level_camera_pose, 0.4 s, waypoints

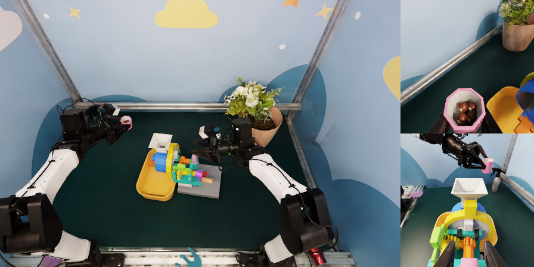R -13 642 455, -96 25 16, 16 -2 99, 37. L -297 626 561, 63 32 71, 71 15 -69, 38. Camera 898, 0 77 63, 100 0 0
R497661364404525516516498599037 L426657390563532571571515431038

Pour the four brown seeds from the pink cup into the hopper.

R497661364404525516515498599037 L441641379567545559553525419000
